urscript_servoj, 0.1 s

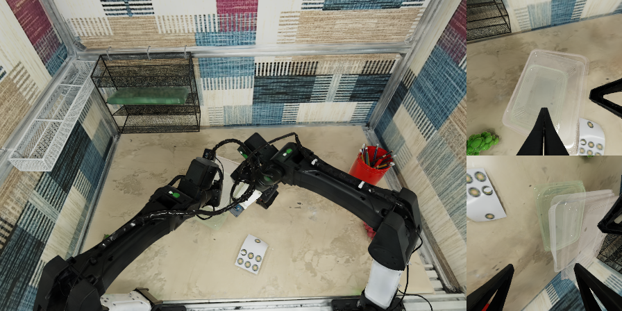R joints 47 105 99 -58 -2 -95, 306 19 191, 26 33 -91, 57 71 42, 89. L joints -35 74 58 -30 -14 -13, 322 128 196, 67 -19 -72, -27 -96 0, 0. Camera -113 65 878, 63 -1 -78, -3 -100 -2
servoj([0.8171, 1.8387, 1.7227, -1.0117, -0.0372, -1.6541]) # right
rq_move(4) # right
servoj([-0.6152, 1.2966, 1.0103, -0.5236, -0.2361, -0.2336]) # left
rq_move(255) # left

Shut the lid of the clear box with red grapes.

servoj([0.8067, 1.8098, 1.7370, -1.0048, -0.0276, -1.6596]) # right
rq_move(0) # right
servoj([-0.6342, 1.2993, 0.9269, -0.4444, -0.2697, -0.2617]) # left
